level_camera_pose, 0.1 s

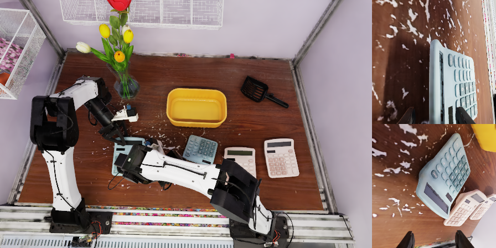R -3 735 199, 48 81 33, 65 -58 48, 45. L -223 800 319, 55 64 -54, -3 -64 -77, 44. Camera 840, 2 90 44, 100 -2 0
R499684300548581533565442548045 L444700330555564446497436423044

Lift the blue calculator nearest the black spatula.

R501688299556566550539426555046 L443699329555561443497433426046
